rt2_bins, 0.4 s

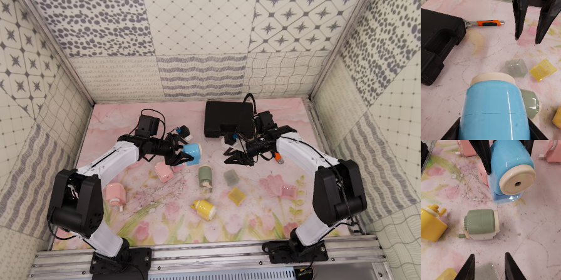R 305 -79 160, 0 80 -60, 100 -3 -3, 30. L 337 66 159, 13 -81 -57, -98 -21 7, 57. Camera -100 9 906, 55 -3 -84, -5 -100 0

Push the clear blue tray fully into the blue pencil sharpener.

0 129 128 127 127 129 128 173 152 145 111 130 131 167 150
